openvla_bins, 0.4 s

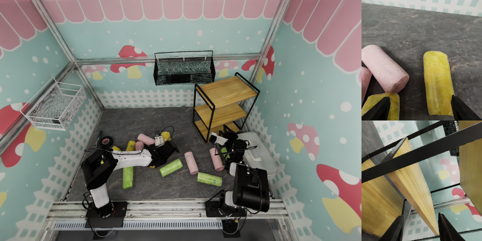R 247 54 873, -17 -72 67, 31 -69 -66, 47. L -124 147 933, -14 -27 95, 98 -18 9, 80. Camera 893, -2 -64 -77

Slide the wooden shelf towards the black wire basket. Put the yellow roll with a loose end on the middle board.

127 131 132 135 140 104 126 148 132 127 123 129 127 218
